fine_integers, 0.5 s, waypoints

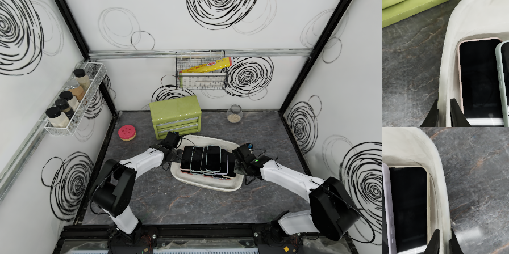R 285 -204 68, 47 -11 -87, -25 -97 -2, 13. L 361 137 67, 48 -15 -86, -22 -97 5, 12. Camera -126 64 887, 64 -1 -77, -2 -100 0
28494,-20404,6798,29714,-3882,7714,1268,36144,13683,6669,29200,-3004,7766,1159

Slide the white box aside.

27694,-23908,8945,29228,-3197,8928,0,35369,10649,8826,29290,-3112,8953,0
